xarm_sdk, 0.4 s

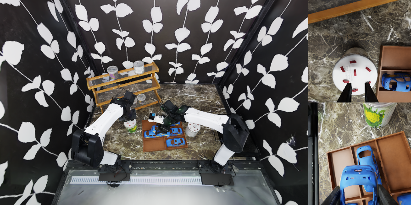R 204 48 125, -7 58 -81, 98 -11 -17, 50. L 267 232 141, 24 0 -97, 15 -99 4, 18. Camera -158 75 873, 61 0 -79, 1 -100 1
right.set_servo_cartesian([203.6, 48.0, 125.2, -168.3, -34.0, 76.8])
right.set_gripper_position(454)
left.set_servo_cartesian([267.1, 232.0, 141.0, 177.7, -13.5, 9.2])
left.set_gripper_position(167)

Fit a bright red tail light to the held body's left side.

right.set_servo_cartesian([205.5, 54.4, 147.7, -168.3, -40.4, 76.4])
right.set_gripper_position(79)
left.set_servo_cartesian([268.8, 236.3, 125.8, 178.6, -13.9, 13.3])
left.set_gripper_position(160)
